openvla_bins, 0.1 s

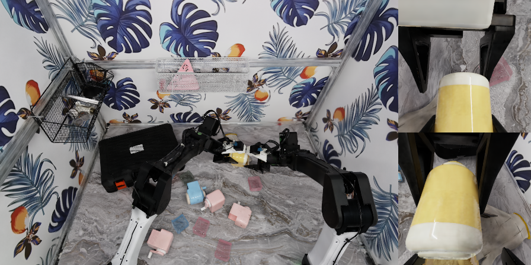R 210 110 913, -78 8 62, 20 -91 36, 73. L 154 103 895, 81 39 43, -21 89 -41, 46. Camera 872, 0 -67 -74

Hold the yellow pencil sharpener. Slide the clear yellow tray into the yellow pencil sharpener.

130 128 127 128 128 127 202 128 128 128 128 128 128 0
